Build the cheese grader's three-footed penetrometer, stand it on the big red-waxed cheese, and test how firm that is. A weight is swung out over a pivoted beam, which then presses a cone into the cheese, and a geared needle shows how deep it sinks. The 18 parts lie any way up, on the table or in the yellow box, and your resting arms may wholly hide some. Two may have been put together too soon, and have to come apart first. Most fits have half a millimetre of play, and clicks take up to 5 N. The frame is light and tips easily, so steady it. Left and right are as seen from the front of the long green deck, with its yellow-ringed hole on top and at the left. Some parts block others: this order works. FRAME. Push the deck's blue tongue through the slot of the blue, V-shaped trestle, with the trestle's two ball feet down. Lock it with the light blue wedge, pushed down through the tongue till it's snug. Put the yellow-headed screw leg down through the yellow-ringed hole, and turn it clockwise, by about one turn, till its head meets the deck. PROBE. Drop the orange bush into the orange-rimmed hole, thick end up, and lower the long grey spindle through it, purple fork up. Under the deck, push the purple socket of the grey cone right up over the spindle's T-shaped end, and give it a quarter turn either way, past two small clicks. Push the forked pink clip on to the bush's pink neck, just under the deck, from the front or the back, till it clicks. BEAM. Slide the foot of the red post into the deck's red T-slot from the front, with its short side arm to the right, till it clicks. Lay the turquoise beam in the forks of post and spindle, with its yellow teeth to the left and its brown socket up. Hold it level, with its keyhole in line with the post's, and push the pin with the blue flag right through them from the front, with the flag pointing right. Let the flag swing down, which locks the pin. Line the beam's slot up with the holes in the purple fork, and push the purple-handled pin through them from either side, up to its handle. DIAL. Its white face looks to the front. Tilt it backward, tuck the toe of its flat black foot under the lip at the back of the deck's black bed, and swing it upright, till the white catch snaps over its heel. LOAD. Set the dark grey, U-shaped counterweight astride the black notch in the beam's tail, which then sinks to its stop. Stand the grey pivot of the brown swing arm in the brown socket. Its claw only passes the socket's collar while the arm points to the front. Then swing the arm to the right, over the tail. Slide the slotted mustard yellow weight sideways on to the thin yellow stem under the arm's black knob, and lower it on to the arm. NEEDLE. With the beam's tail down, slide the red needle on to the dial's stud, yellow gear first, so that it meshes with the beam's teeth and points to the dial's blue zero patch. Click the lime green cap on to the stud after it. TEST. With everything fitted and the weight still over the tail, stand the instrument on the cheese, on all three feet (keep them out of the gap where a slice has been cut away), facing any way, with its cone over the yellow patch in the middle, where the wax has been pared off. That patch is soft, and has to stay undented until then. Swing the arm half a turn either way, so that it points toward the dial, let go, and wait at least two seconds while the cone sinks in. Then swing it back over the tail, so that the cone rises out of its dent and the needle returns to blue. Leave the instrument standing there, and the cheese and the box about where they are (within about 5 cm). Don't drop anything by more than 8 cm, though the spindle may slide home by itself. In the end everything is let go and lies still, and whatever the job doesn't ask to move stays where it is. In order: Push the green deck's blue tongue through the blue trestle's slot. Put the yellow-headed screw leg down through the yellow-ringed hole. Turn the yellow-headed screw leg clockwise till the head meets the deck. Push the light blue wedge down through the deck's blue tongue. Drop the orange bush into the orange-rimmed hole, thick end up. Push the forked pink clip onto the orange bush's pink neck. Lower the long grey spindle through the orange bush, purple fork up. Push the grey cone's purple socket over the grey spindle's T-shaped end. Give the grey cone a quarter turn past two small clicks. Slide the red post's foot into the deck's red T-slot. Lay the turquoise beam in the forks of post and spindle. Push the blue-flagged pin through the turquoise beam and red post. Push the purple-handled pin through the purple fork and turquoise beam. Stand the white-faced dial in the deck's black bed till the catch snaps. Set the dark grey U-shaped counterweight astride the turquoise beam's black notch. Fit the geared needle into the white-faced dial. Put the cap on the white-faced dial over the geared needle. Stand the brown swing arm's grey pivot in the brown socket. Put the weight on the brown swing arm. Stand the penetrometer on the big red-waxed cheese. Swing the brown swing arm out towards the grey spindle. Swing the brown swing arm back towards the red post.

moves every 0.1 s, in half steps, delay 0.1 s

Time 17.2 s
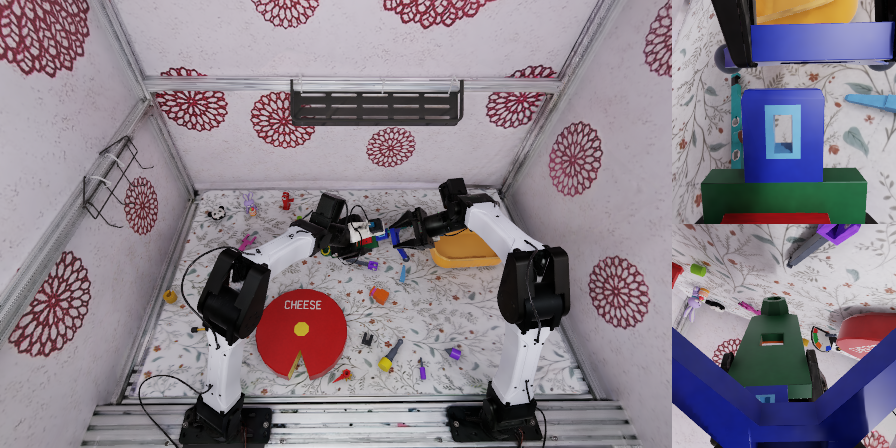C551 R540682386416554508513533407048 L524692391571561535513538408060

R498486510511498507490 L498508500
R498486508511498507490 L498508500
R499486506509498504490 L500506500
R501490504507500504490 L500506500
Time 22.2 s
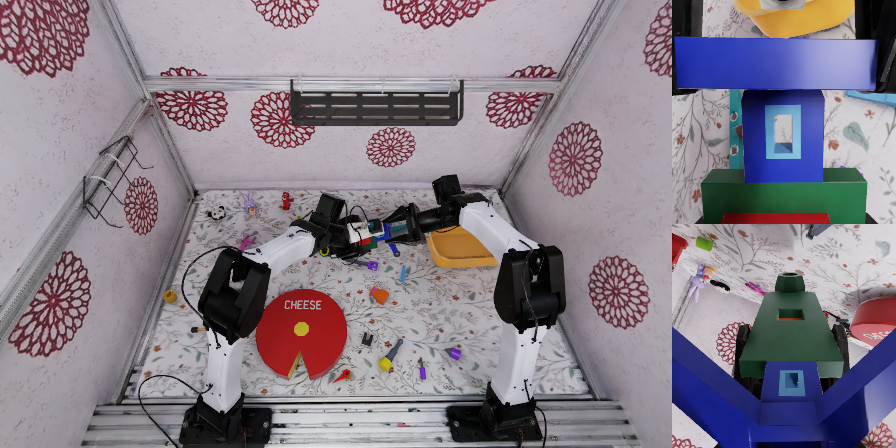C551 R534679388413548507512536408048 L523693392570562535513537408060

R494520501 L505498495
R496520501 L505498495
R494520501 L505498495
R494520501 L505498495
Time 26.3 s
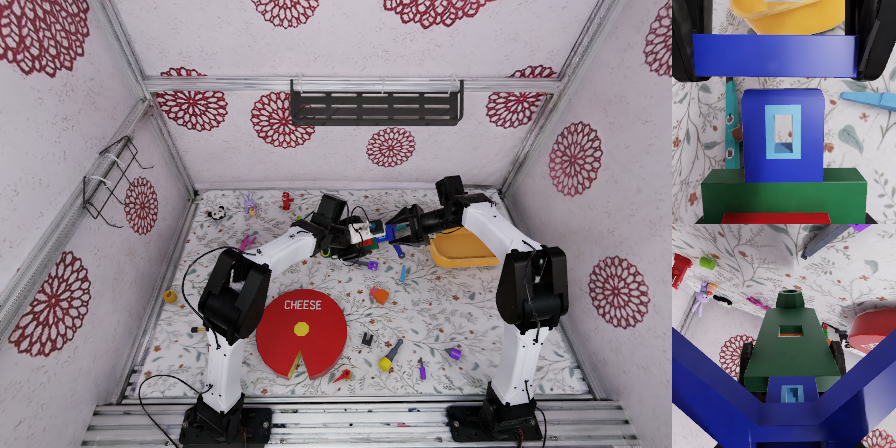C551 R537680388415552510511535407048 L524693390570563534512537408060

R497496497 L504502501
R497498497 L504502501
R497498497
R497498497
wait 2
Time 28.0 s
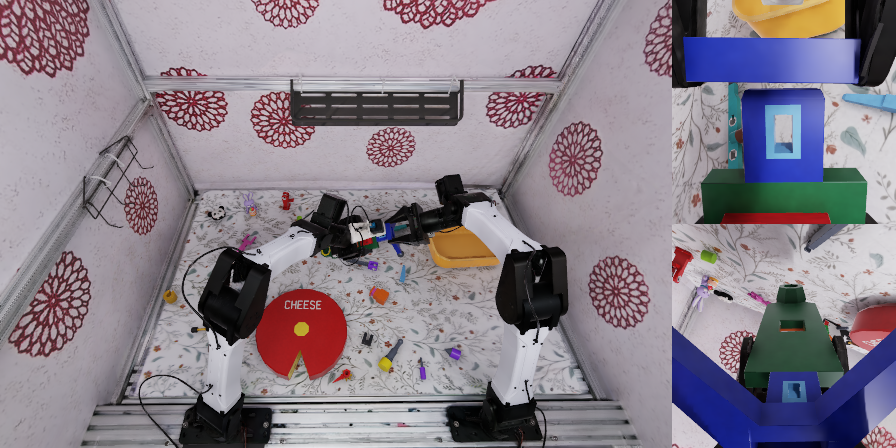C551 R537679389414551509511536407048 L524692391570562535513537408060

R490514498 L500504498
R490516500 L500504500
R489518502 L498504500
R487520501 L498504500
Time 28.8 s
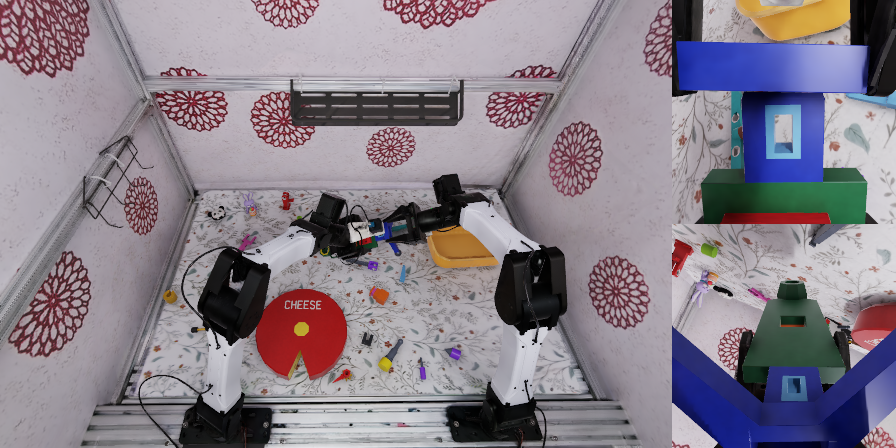C551 R535679389414550509512537408048 L524692391570562536513538408060

R494524499 L503502497
R494524499 L503502497
R497522497
R497522497 L503500497
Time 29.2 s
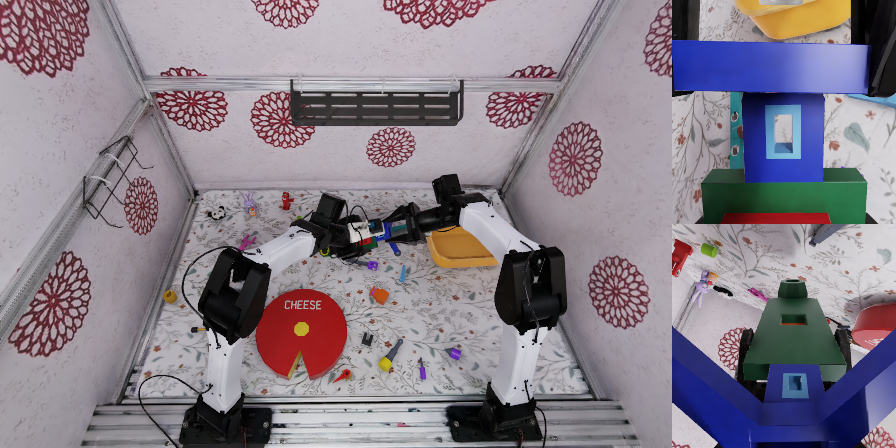C551 R535679389414550509512537408048 L524693391569563536513537408060

R497518497 L503498497
R496516499 L502494499
R498514500 L504494499
R498512500 L504492499
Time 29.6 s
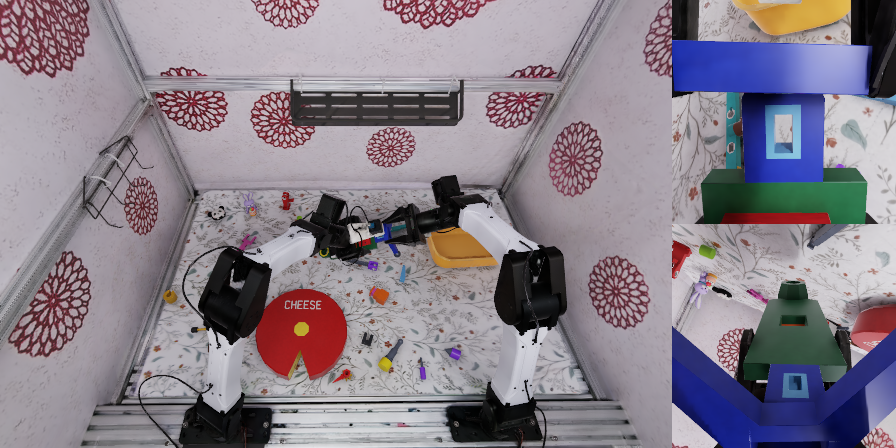C551 R534680389414550509512537408048 L523694391569564535513536408060

R498512500 L504492499
R500512500 L504494499
R500510500 L504492499
R500510500 L504492499
R500508500 L506490499
R500506500 L506488499503502495490
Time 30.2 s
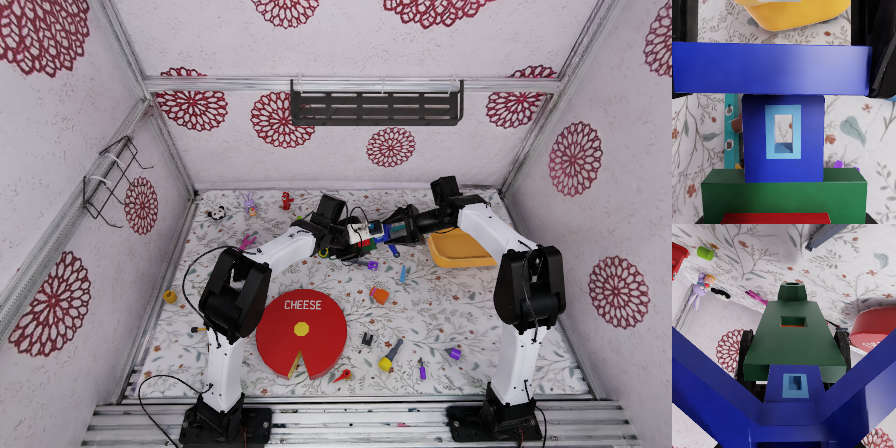C551 R534680389414550509512537408048 L523694391568564535513536408060

R502504500 L506488501503502495490
R502504499 L506488499503502495490
L508486502503502495490
L508486502503502495490
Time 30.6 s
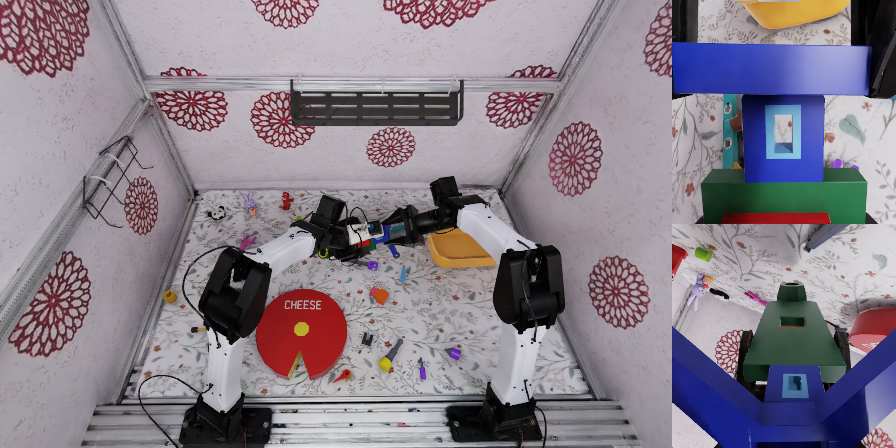C551 R534681388414550508512536408048 L523695391568564535513536408060

L508486502
L506486499
R507494497 L506486501
R511488496502500500490 L506486501
R513486497 L506486499
R515484495 L506486499
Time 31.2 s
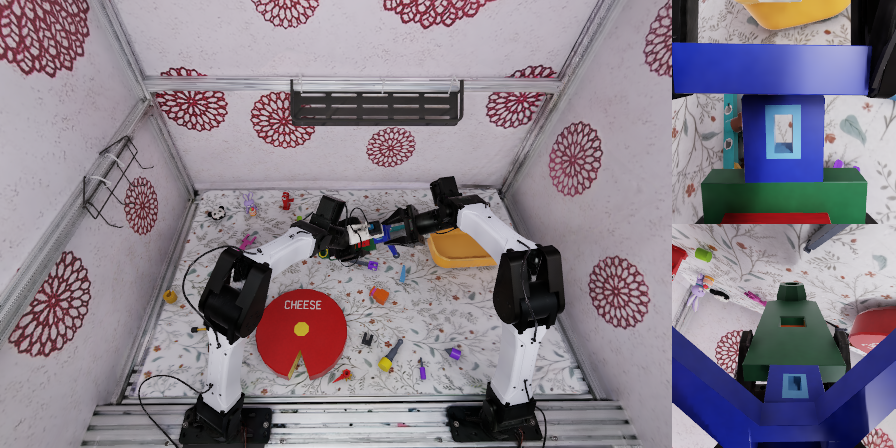C551 R534681389414550508512536408048 L523695391568564535513536408060

R519486496500500500490 L506488501
R523488497499500498490 L504488501
R521488499 L502490500
R516488500 L500494502
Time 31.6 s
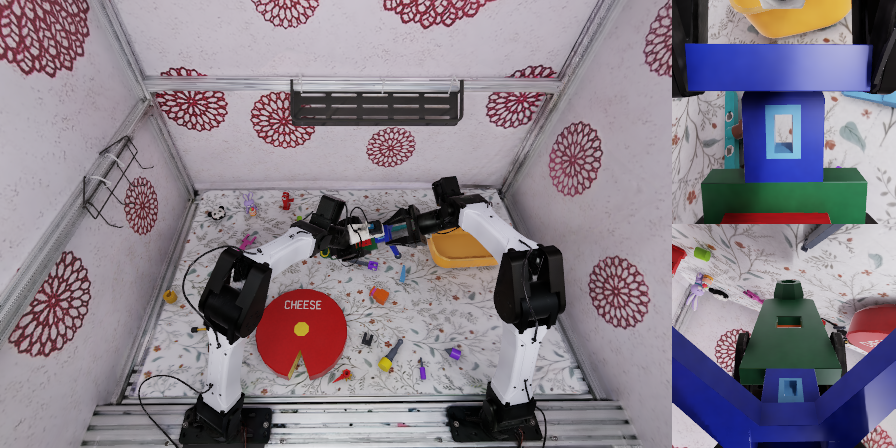C551 R535680388414550508513536407048 L524694391570562534513537408060

R515492499 L496498501
R512494501 L496500501
R512494501 L494500501
R512494501 L494500501
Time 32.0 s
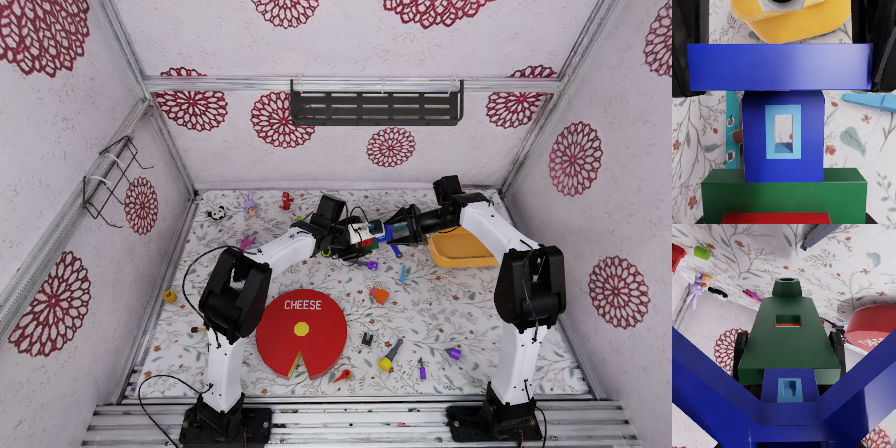C551 R536680388414550507513536408048 L524693391571561534512537408060

R510494502 L493500503
R507492504 L491500502
R505490503 L489504504501496506490
R505492503 L484506507499496506490
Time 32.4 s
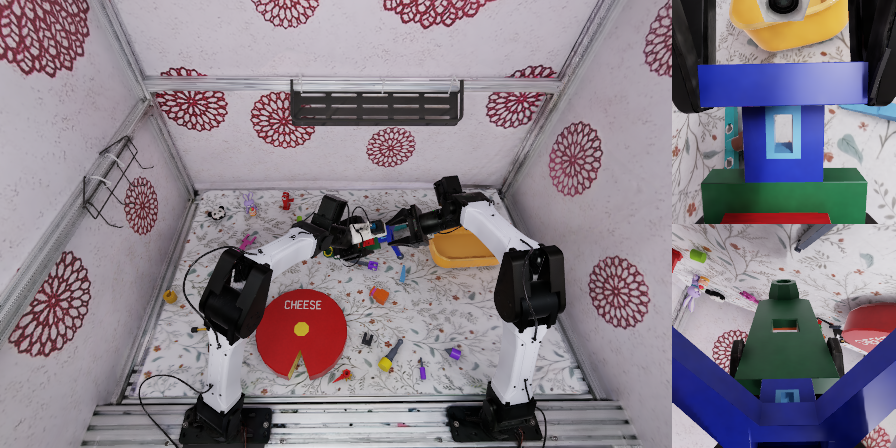C551 R536680387414551506513534407048 L526692390572560534512537408060

R503494503 L484508507499496506490
R501494502 L484508507499496506490
R501494502 L489510504499496506490
R501494502 L491508502499498506490
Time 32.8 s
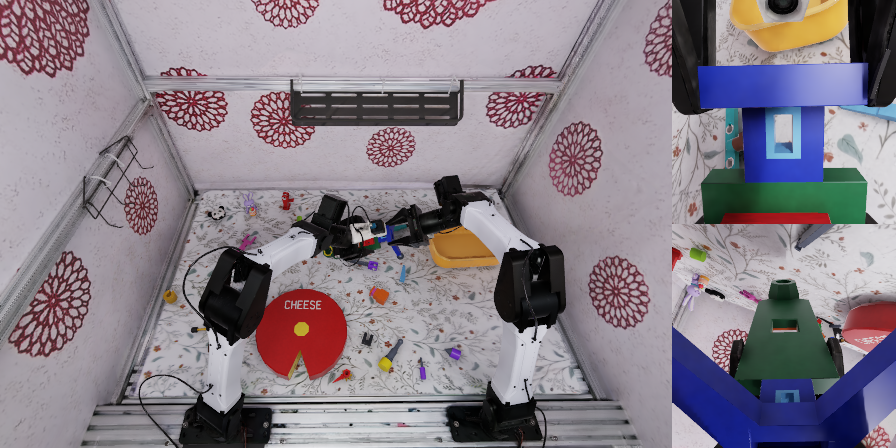C551 R536680387414551506514534407048 L526692390572561534512537408060

R501494502 L491510502
R501494502 L492510500
R501496502 L494510501
R501496502 L494510501
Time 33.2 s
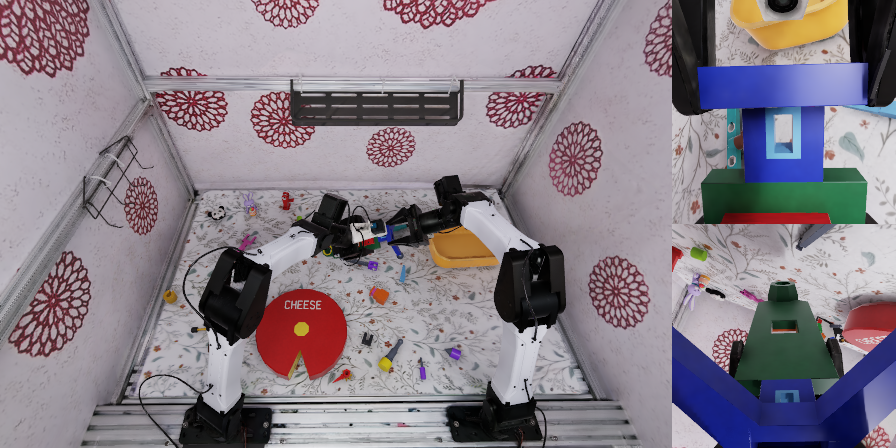C551 R536680387414551506514535407048 L525692390571561534512538408060

R501496502 L494510501
R502496500 L494510501
R502496500 L494510499
R502494500 L496508499
R500494500 L499508498
R500494500 L500506498
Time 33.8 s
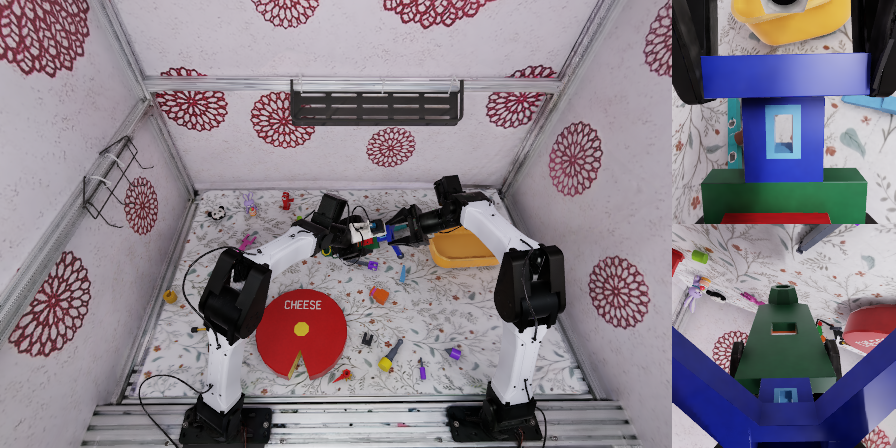C551 R537680388414551507513535407048 L525692391570562535512538408060

R500494500 L500506498
R500494500 L501506496
R498494500 L501506496
R498494500 L501506496
R498494500 L501506496
R494496501 L501506496
R489500502501502502490 L500506498
R485500503 L501506496
R483504502 L500506498
R486504499 L500506498
R488504497 L501506496
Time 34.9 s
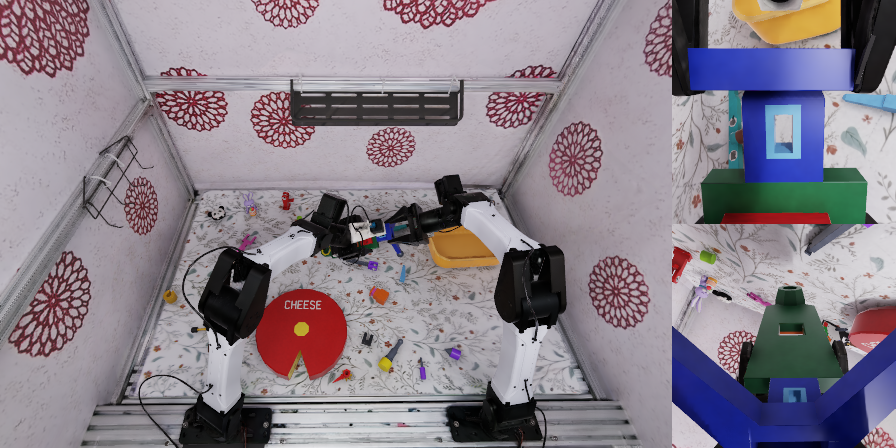C551 R537680389414551509512536408048 L524692391570562535512538408060

R487506493 L501504496
R488506491 L503504497
R488508491 L503504497
R488508491 L503504497
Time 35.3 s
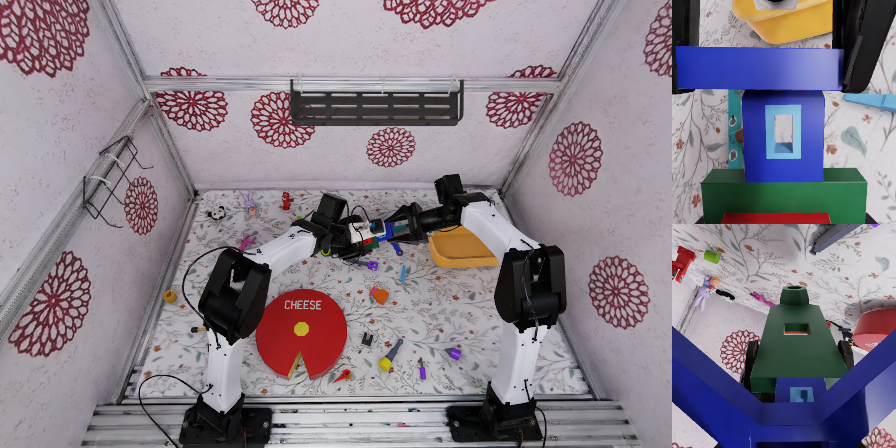C551 R536680390414550510511537408048 L524692391570562535512537408060

R490506491 L502504499
R491504494
R491502494
R494502492
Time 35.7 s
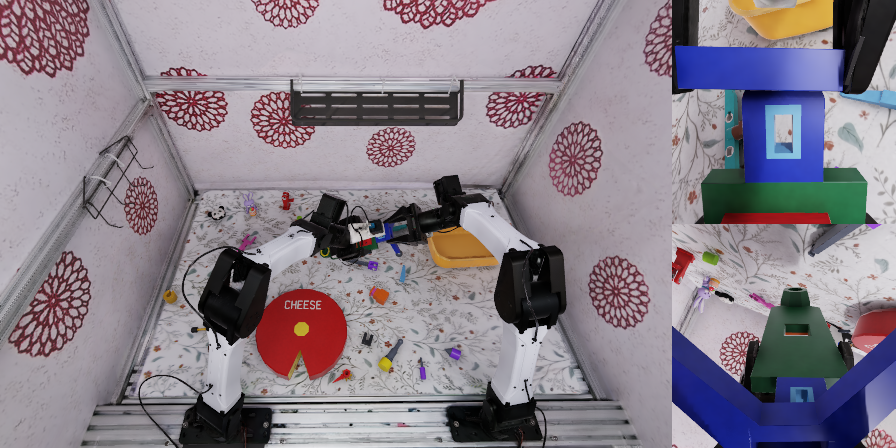C551 R536680390414551510511537408048 L524693391570563534512536408060

R496502493 L503498503
R499500496 L503498503
L503496503
L503496503
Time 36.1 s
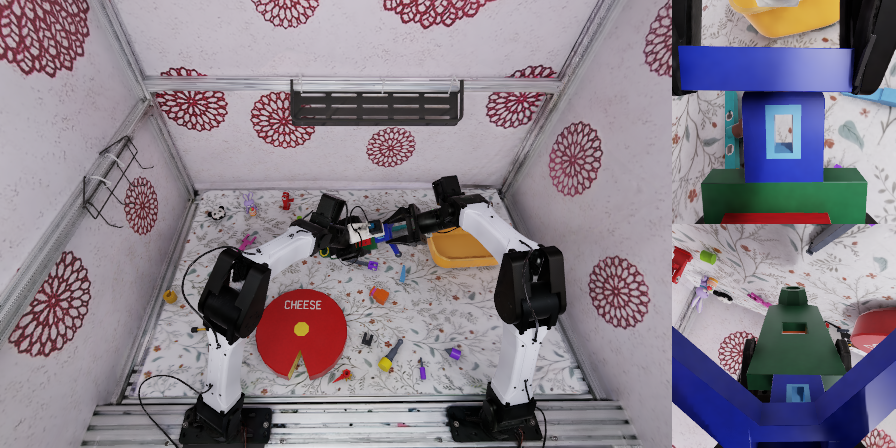C551 R535680389414551509511536408048 L523693391569563534512536408060

L503496503
L503496503
L503496503
L503496503
L503496503
L503496503
L503496503
L503496503
L503498503
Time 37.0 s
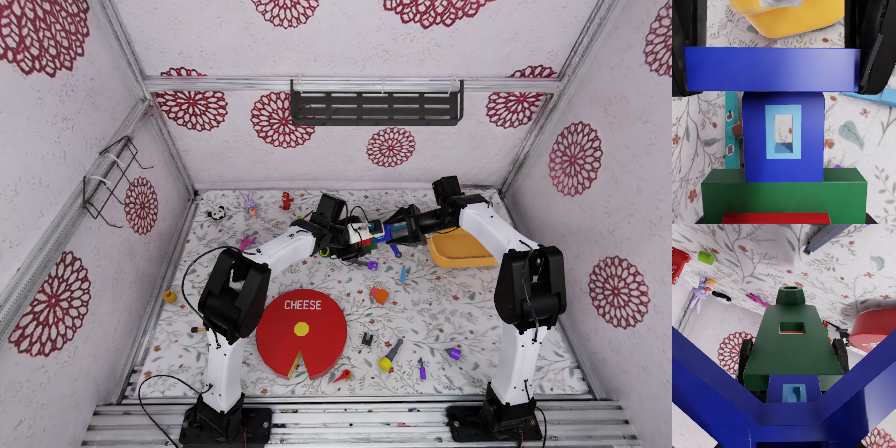C551 R535681389414551509511535407048 L524693391570563534512537408060

hold
R501500504 L498506500
R503502505 L494508501
R503502505 L492510500497496503490
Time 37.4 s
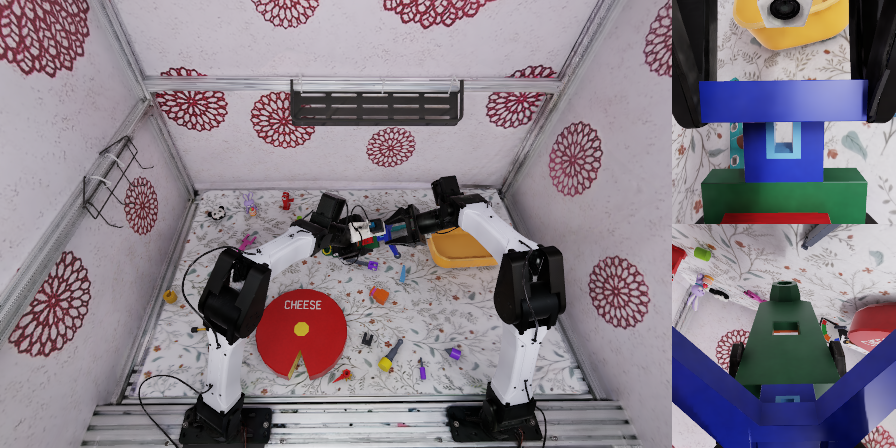C551 R535680388414550508512535407048 L525692391572561534512538408060

R503502505 L492510500497496503490
R491506504501504496490 L494506501498498501490
R479510503502506492490 L496502501500498498490
R470516505502506492490 L496502501
R466520504501504494490 L498504500
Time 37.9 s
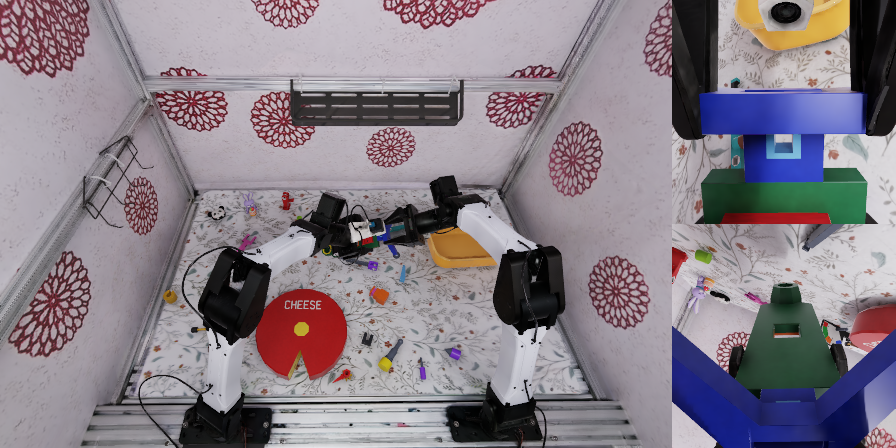C551 R533681389415552509511535407048 L525692391572560535512538408060

R473518500 L502496499502502499490
R478516497 L507490496503504497490
R479516495498498501490 L512484494503506495490
R479518493 L518478492506508493490
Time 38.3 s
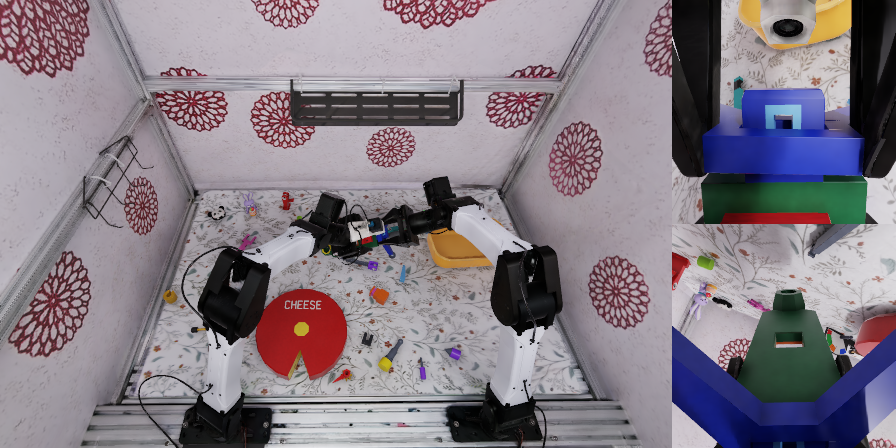C551 R531682389416553511511536407048 L524692392572560535513538409060

R481516492 L518478492506508493490
R481516492 L518478492506508493490
R483514492 L514484493503506495490
R485514492 L510488494503506497490
R487512495500498500490 L505494495500504498490
R489510495 L503498495500502500490
R491510496 L499504496
R491508496 L499504496500502502490
R491508496 L499504496
R491508496 L499504496
R491508496 L499504496
R491508496 L499504496
R491508496 L499504496
R491508496 L499504496
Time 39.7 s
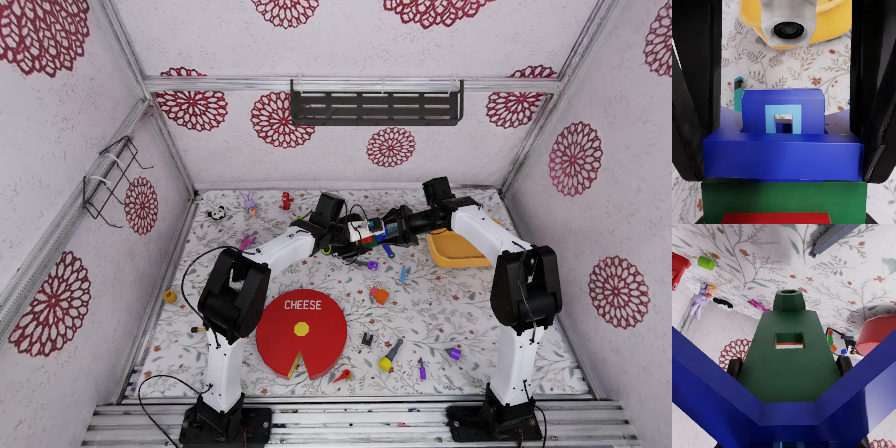C551 R530682389416553511510536407048 L524692392572560535513538409060

R493508496 L499504496
R497506497 L499504498
L499504498
L498504500
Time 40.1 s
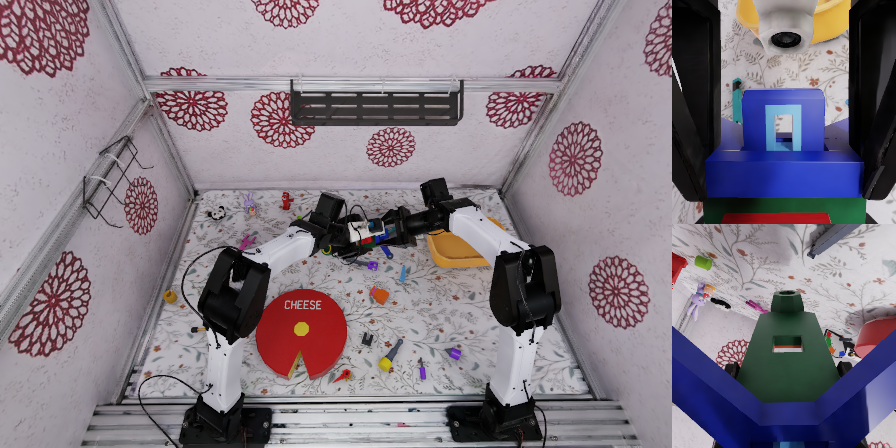C551 R529683389416553511511536408048 L525692392572560535512538408060

L498504500
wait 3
R500500500498500501526
R500500500498500501526
R502502500500502500518
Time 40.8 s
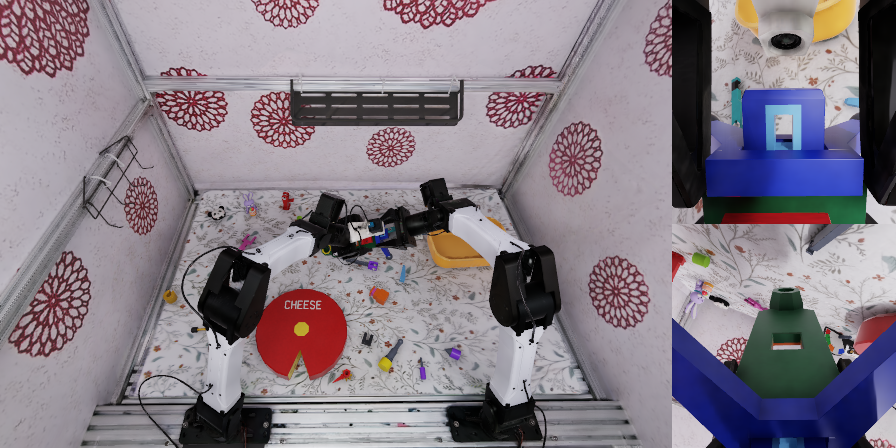C551 R528683388415552509512536407063 L525692391572560534512538408060

R510508509501504496500
R514508511501506494500
R514506511501506494500
R510506509501504494500
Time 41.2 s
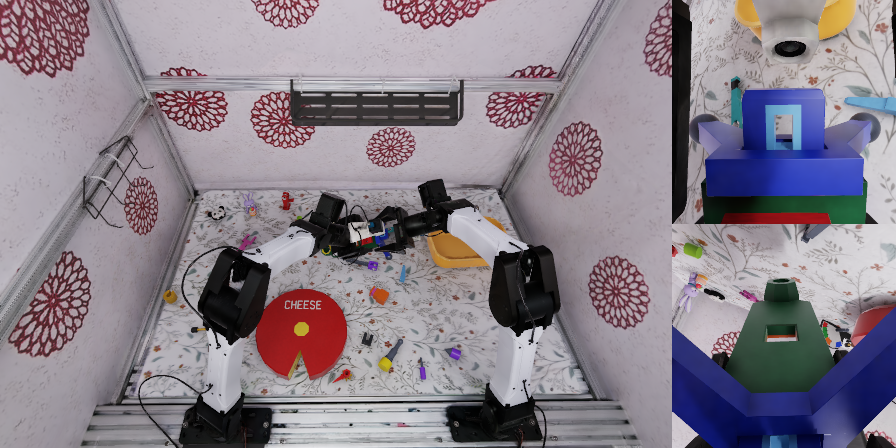C551 R527683387414551508512535407072 L524692391572560535512538408060

R508504508501504494500
R507502506
R507502506
R505500503
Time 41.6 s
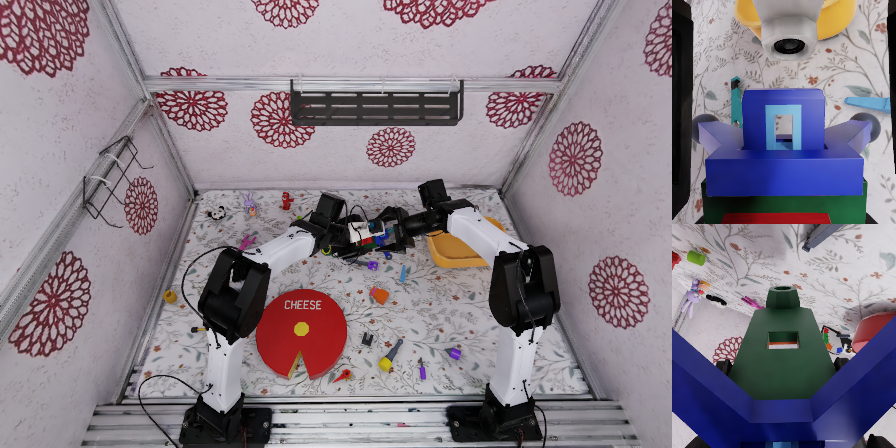C551 R528683388416553509512536407072 L524692391572560535512538408060

R503498503
hold
hold
R500496502
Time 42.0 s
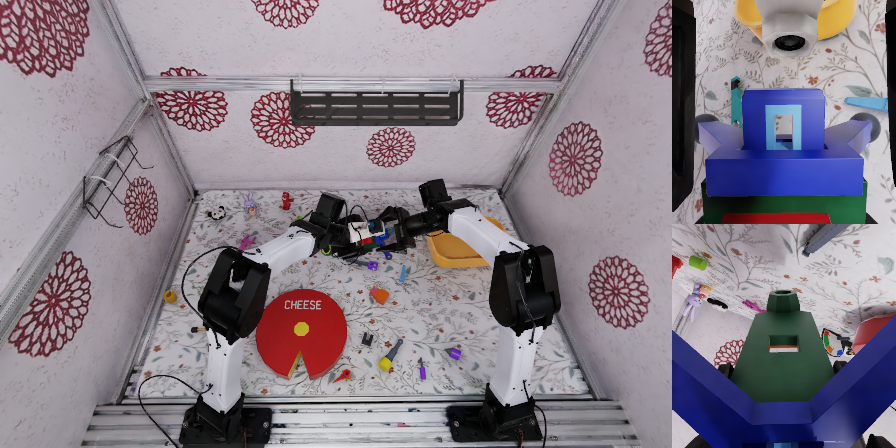C551 R528684388416554510512535407072 L524692391572560535512538408060

hold
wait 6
R507494497
R515486497 L500500502
R528478496
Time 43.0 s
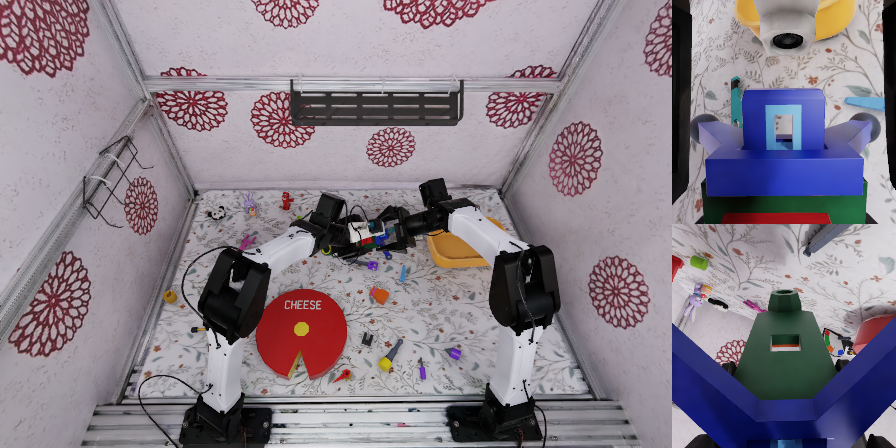C551 R529683389416554510511535407072 L524692391572560535512538408060

R537470492
R540464489
R541460483503496503500
R537454480505494503500
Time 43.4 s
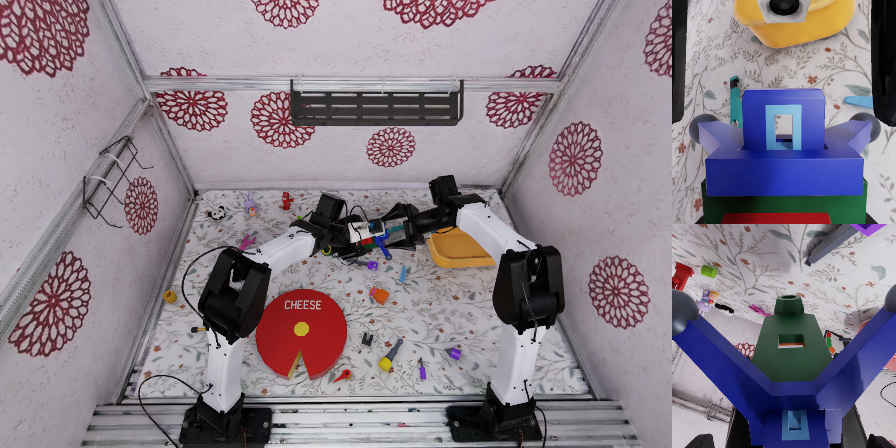C551 R535681390417555511510534406072 L524692391572561534512538408060

R536452478505494503500
R521454478505494503500 L502478484482494500490
R509462479505494503500 L502458466463490502490
R499468479505494503500 L500448447440482501490
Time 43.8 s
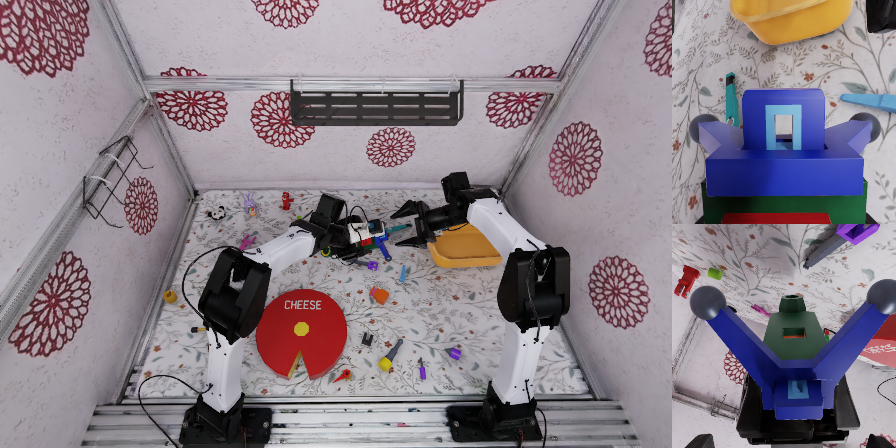C551 R541679390417555511510533406072 L524693390571563532512534407060

R494468482507494506500 L504444431427476497490
R495468487507496506500 L503464417415474497490
R495468487507496504500 L499482405407472495490
R494472488507498504500 L498494409411474494490
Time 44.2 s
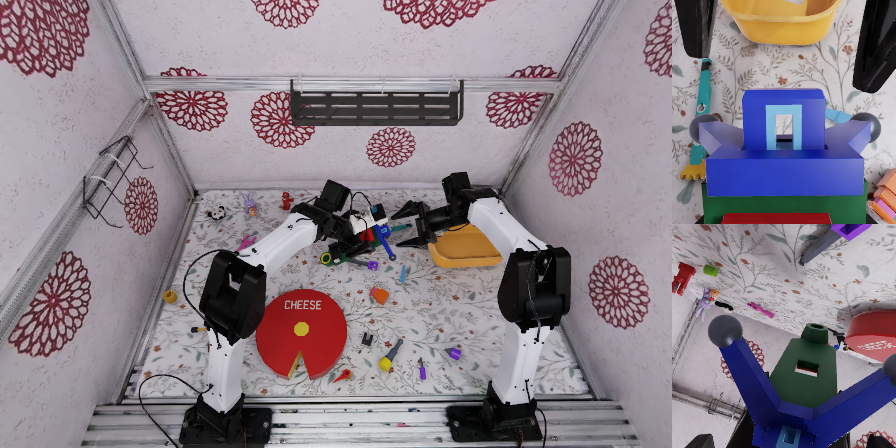C551 R541678388417554510511533406072 L524685384568570521524506403060

R496480491505498503500 L499504416418474491490
R497492495 L503514427429478490490
R499508498 L507520436439482488490
R505496481510492494500 L505518450455488492490
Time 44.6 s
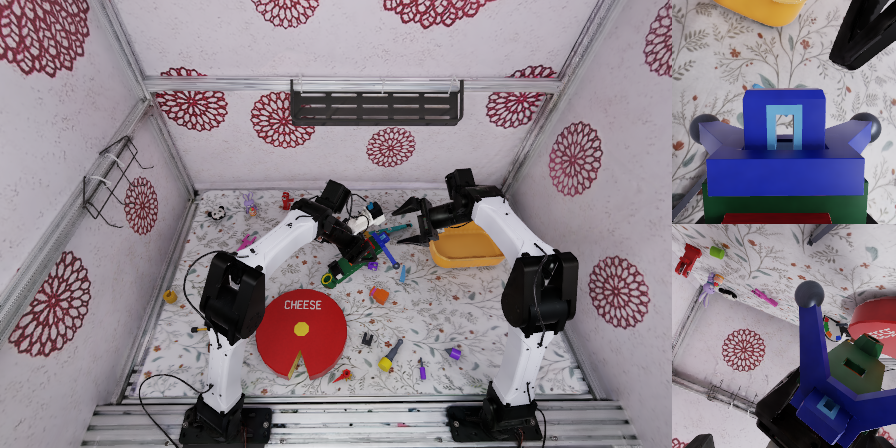C551 R541673387415552511511537408072 L524686375569572505536472411060

R513476462523484489500 L505506462471494493490
R515462446545472482500 L507490477483498494490
R514456440561464475500 L506490481489500493490
R510470441573456468500 L506490481491502494490
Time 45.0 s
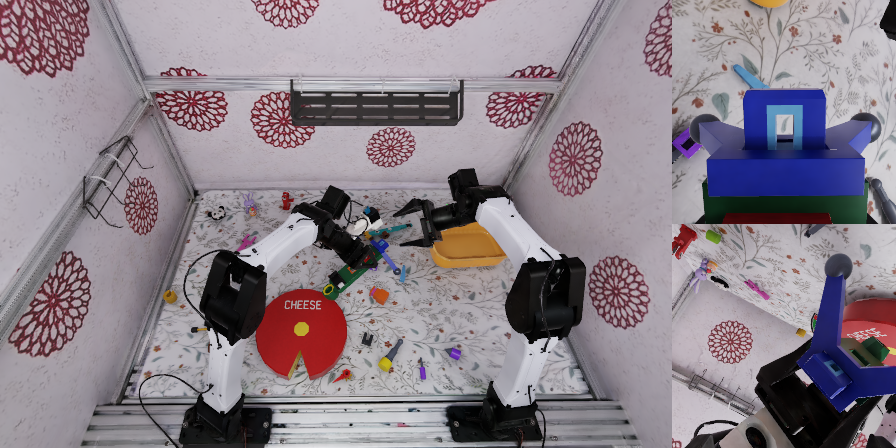C551 R542669382416553511520549415072 L524688372570572500540461417060

R506488448578450465500 L505490481493502494490
R499504452579446461500 L504492482495502497490
R496510456581444459500 L503492486
R495510460583444460500 L502488492
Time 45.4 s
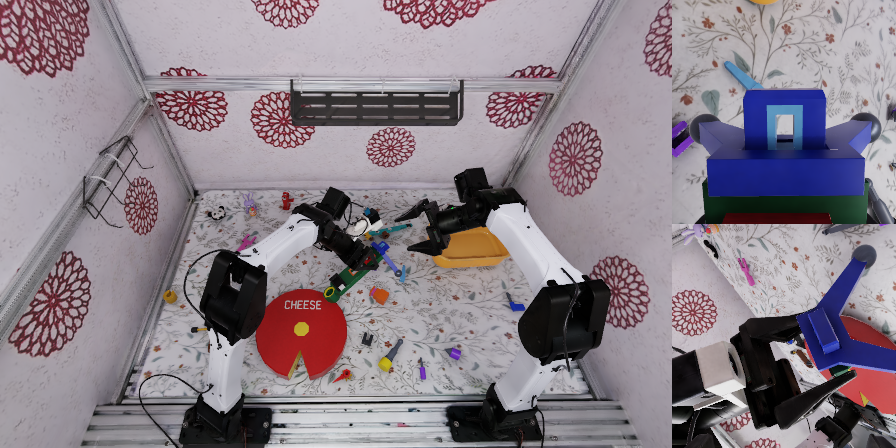C551 R542663373421559514545572447072 L524689370571571497539458418060

R496508464585442460500 L499488496
R494506472587442461500 L496490499
R493508478589440461500 L496490499
R492510482589440461500 L498490500
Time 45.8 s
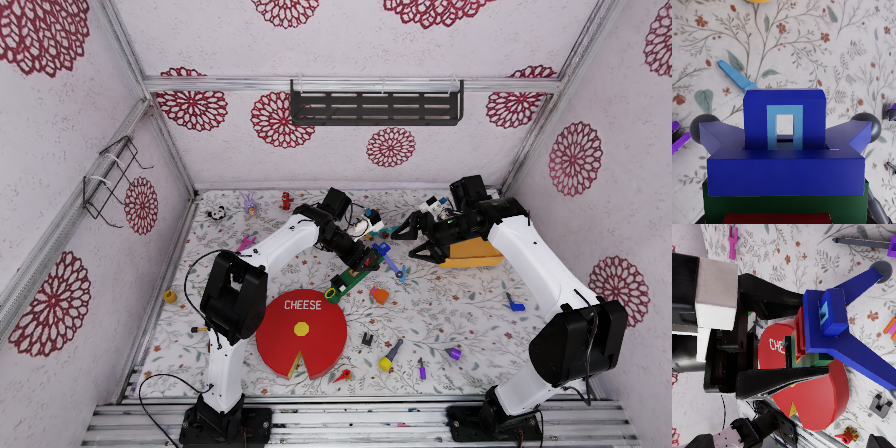C551 R540663365427566516566575493072 L525689370571571496539457418060

R491508484590440459500 L498490501
R491508488591440460500 L498494501
R490506491591440460500
R487508493591442460500
